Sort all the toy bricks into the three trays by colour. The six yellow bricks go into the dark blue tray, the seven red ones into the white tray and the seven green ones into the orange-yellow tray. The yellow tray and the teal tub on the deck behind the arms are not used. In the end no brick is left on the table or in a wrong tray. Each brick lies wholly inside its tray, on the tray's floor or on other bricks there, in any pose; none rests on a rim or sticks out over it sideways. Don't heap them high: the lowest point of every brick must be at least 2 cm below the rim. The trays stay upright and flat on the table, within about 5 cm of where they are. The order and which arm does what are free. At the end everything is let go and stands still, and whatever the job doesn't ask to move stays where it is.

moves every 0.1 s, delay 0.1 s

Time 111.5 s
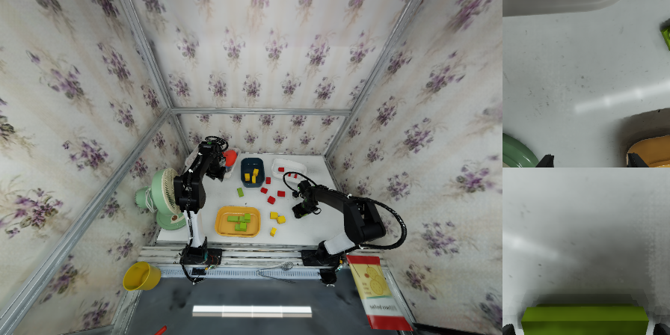C549 R579712344502600499592499540081 L453678381501600499596499472043

hold
hold
R500499500500500500460
R499497501501500500460
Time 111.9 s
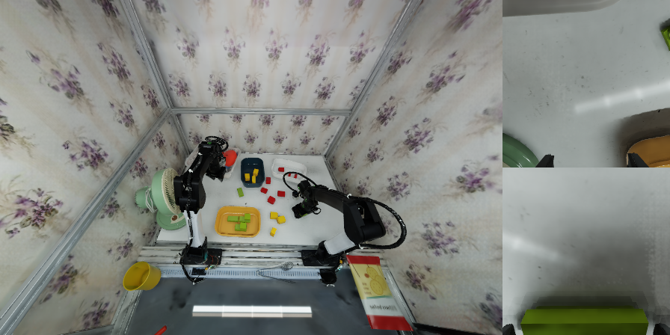C549 R579712344502600500592499540063 L453678381501600499596499472043

R497476501502501501460
R495455501504501501460
R485443500504503502460
R475440499504505503490
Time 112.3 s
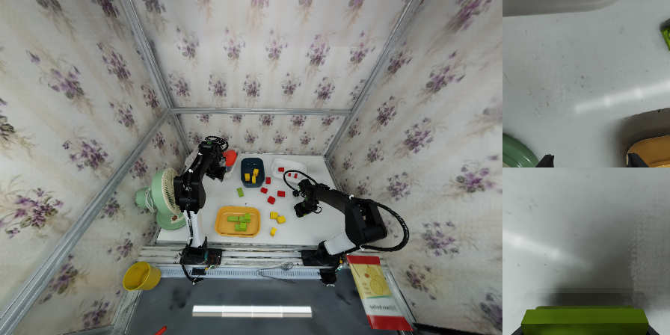C549 R578704345501600502592498540062 L453678381501600499596499472043

R469454492501506502490
R467467487498508502490
R465475487498509502490
R463478490499511502490
